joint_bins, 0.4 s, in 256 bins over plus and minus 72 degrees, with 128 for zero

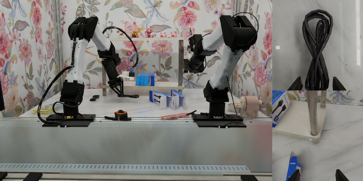R joints 16 57 33 -8 8 5, 324 -241 168, 84 10 -53, 12 -99 -1, 49. L joints -20 107 73 -48 21 72, 325 126 53, 0 -37 -93, -100 6 -2, 44. Camera -1071 -17 333, 98 4 -19, 4 -100 -1

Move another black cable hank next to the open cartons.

112 127 132 125 123 120 137 128 139 130 136 129 127 74
